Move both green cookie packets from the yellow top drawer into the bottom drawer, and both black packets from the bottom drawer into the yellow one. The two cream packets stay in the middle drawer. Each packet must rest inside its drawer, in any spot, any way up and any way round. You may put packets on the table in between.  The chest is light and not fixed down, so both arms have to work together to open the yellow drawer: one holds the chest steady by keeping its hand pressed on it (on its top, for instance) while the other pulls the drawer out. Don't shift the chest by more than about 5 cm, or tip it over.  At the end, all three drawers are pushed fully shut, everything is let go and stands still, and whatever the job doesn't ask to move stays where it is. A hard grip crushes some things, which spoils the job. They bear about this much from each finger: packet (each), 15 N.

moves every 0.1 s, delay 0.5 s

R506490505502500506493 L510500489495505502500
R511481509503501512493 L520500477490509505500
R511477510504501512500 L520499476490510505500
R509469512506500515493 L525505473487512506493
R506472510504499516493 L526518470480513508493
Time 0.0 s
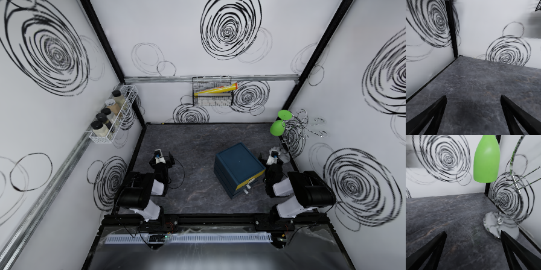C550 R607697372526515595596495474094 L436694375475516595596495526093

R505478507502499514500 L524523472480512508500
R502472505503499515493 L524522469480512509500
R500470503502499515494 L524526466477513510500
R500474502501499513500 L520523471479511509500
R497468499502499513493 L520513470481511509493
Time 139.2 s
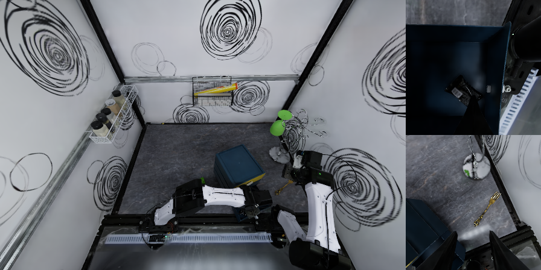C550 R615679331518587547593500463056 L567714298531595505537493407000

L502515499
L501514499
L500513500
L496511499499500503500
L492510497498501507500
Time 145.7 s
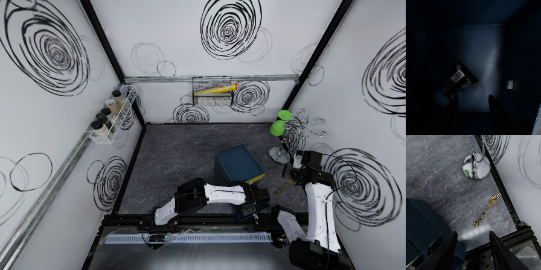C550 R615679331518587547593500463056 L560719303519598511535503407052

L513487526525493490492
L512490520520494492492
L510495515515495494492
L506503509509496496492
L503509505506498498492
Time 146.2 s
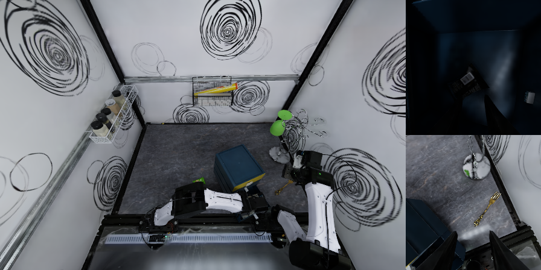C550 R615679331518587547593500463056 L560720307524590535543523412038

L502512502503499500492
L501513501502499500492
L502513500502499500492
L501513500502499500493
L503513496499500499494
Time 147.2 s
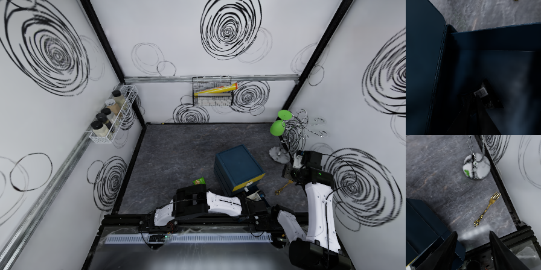C550 R615679331518587547593500463056 L563718314529579554550536421010

L506508481486503497500
L506507479485503498500
L506507477483504499506
L506507476482505500500
L505507476481505500500
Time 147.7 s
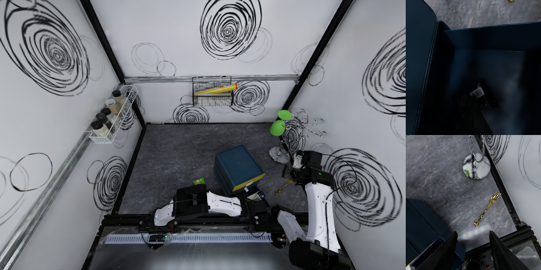C550 R615679331518587547593500463056 L564720312531581550551530419000

L505507474481506501500
L503507476484505501500
L500507481488504502500
L498502487491503502500
L497497488491502502500
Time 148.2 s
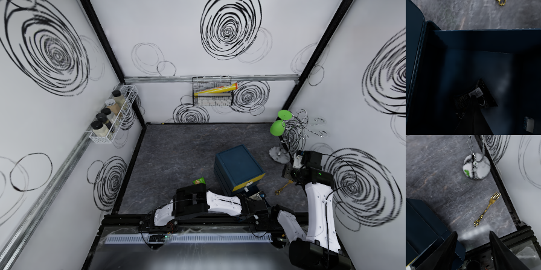C550 R615679331518587547593500463056 L567720309535584542551520416000

L496492487489504504500
L495488486488505505500
L494484484486507506500
L494480486485508507500
L494481486484507507500
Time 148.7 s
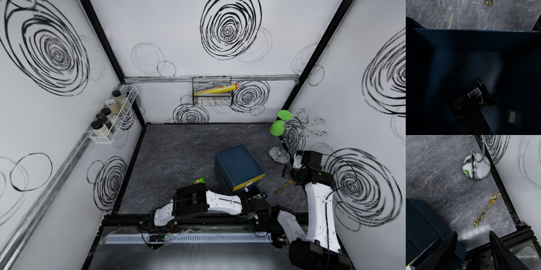C550 R615679331518587547593500463056 L568720305537587532549511413000

L495484486485507507500
L493491486486506507500
L494496488489505506500
L494500490490504506500
L494502491490504506500
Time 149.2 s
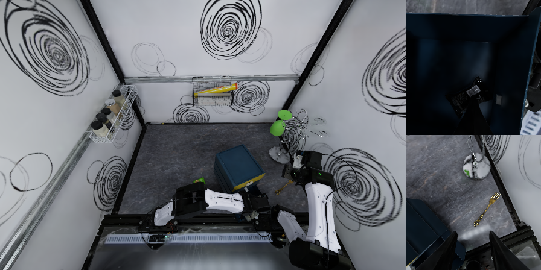C550 R615679331518587547593500463056 L567718300532593518544502410000

L495503490489504506500
L495505490489504507500
L497505493491503505500
L498504495494502504500
L499503497496502502500
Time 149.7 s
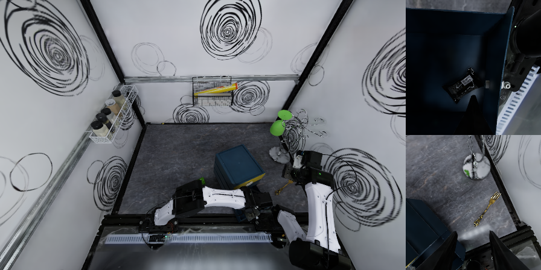C550 R615679331518587547593500463056 L565714296527596505540494408000

L501502498497502502500
L502502499497502501500
L502502499497501501500
L501503500
L500502500
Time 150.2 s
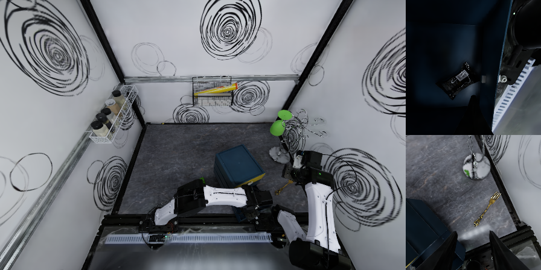C550 R615679331518587547593500463056 L563715294522597497538488408000

hold
hold
hold
hold
hold
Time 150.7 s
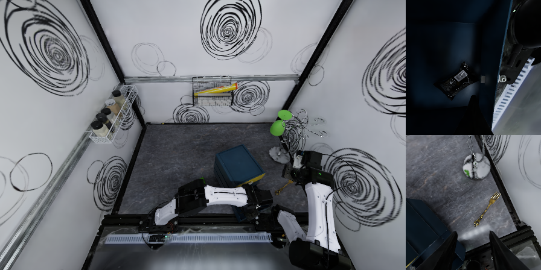C550 R615679331518587547593500463056 L563716294521598494538486408000

L500505499499501502500
L499510497497501503500
L497515496495501505500
L494517495494501506500
L495514496496501505500
L497510497497501503500
L498507498
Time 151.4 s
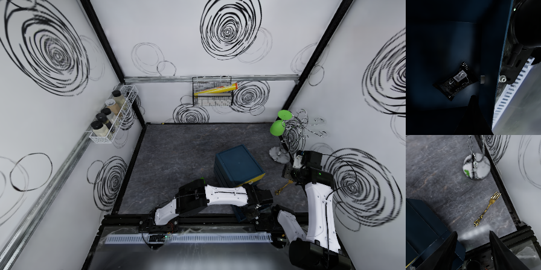C550 R615679331518587547593500463056 L564716293520598493537486408000

L500506498
L500507499
L499508500
L504507502501499497500
L508506503503499493500
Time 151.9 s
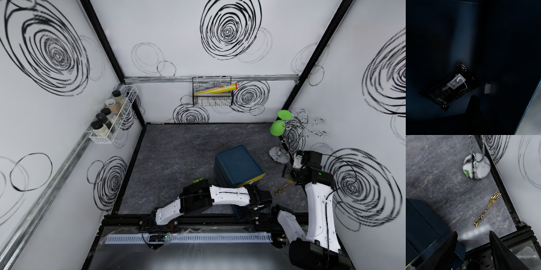C550 R615679331518587547593500463056 L562722292515598488537483409000

L511506505505498491500
L512504506506497490500
L515500508507497488500
L517500509509497487500
L516500512511497489500
